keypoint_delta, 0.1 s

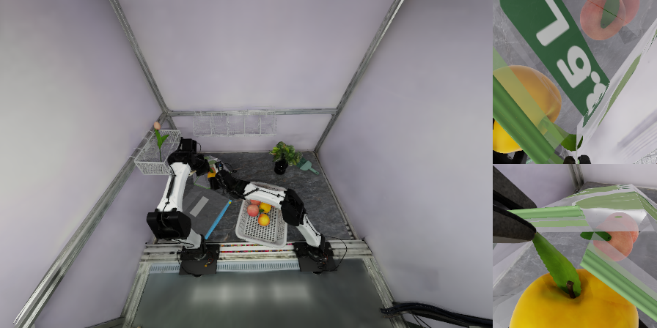R -188 689 465, -64 44 63, 77 30 57, 68. L -215 616 488, 24 84 49, -36 -39 85, 1. Camera 884, 0 77 64, 100 0 0

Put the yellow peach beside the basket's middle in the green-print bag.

R495494498514496516491490495 L500500500502502496498499504
